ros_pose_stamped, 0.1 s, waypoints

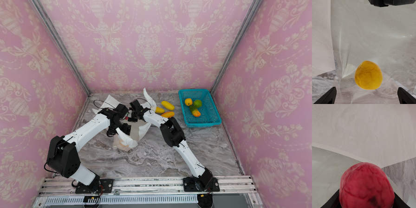R 466 161 35, 38 61 -69, 90 -8 43, 61. L 273 171 115, 10 -3 -99, -5 -100 2, 88. Camera -110 -45 880, 63 -1 -77, -1 -100 0
right_pose: {position: {x: 0.4660, y: 0.1610, z: 0.0352}, orientation: {x: -0.627, y: -0.674, z: -0.384, w: 0.073}}
right_gripper: {position: 0.0607}
left_pose: {position: {x: 0.2733, y: 0.1706, z: 0.1146}, orientation: {x: 0.998, y: -0.026, z: 0.049, w: 0.013}}
left_gripper: {position: 0.0881}

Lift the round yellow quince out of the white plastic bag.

right_pose: {position: {x: 0.4662, y: 0.1608, z: 0.0356}, orientation: {x: -0.626, y: -0.676, z: -0.380, w: 0.078}}
right_gripper: {position: 0.0547}
left_pose: {position: {x: 0.2673, y: 0.1704, z: 0.1017}, orientation: {x: 0.998, y: -0.020, z: 0.055, w: 0.009}}
left_gripper: {position: 0.0889}
